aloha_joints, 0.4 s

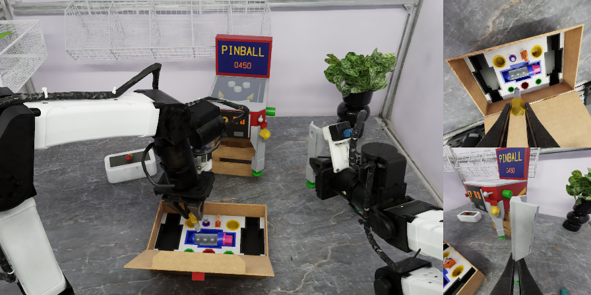R joints 19 37 11 14 -4 -1, 276 -204 176, 91 37 -20, 37 -93 -1, 8. L joints -51 90 73 -64 4 -31, 185 58 127, 3 -15 -99, -35 -93 13, 21. Camera -357 22 678, 81 -3 -58, -4 -100 0
[-0.886, 1.564, 1.271, -1.123, 0.067, -0.538, 0.23, 0.325, 0.639, 0.196, 0.246, -0.071, -0.011, 0.09]

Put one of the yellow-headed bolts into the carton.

[-0.925, 1.581, 1.201, -1.131, 0.003, -0.575, 0.10, 0.325, 0.639, 0.196, 0.256, -0.072, -0.012, 0.00]
